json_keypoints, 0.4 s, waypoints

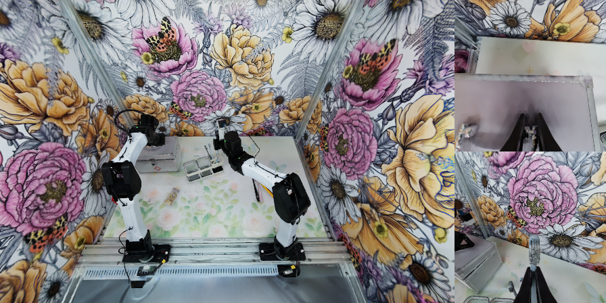R 479 -10 310, 90 42 -13, 42 -91 -3, 7. L 543 331 178, 56 4 -83, 6 -100 0, 17. Camera -149 -51 902, 65 -1 -76, -1 -100 0
{"right": {"points": [370.8, -61.0, 325.5, 472.9, 1.8, 310.9, 484.2, -22.4, 310.0]}, "left": {"points": [476.1, 326.8, 277.3, 544.3, 312.4, 177.9, 542.0, 349.6, 177.9]}}

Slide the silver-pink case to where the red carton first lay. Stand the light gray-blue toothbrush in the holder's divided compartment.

{"right": {"points": [370.7, -60.7, 322.4, 473.8, -0.8, 306.0, 482.3, -18.9, 305.4]}, "left": {"points": [469.5, 333.3, 291.4, 540.0, 327.9, 194.0, 538.4, 347.8, 193.8]}}
